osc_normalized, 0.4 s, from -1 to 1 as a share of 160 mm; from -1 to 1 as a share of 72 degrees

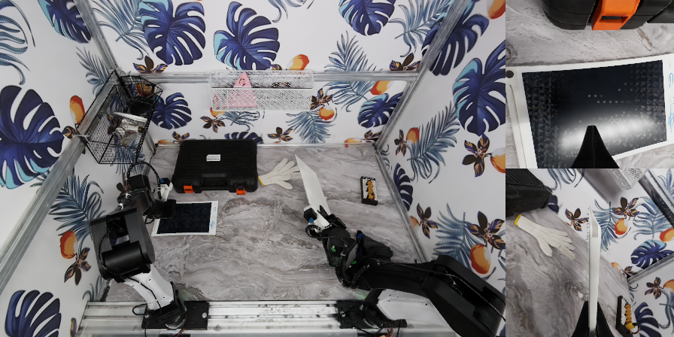R 296 -174 157, 99 5 -15, 14 -73 66, 5. L 348 377 60, 38 -23 -90, -9 -97 21, 0. Camera -121 60 897, 63 0 -77, 0 -100 -1

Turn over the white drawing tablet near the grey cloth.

[0.020, -0.091, -0.288, -0.458, 0.205, -0.203, 1.00, 0.127, 0.442, -0.037, 0.107, -0.151, 0.093, 1.00]
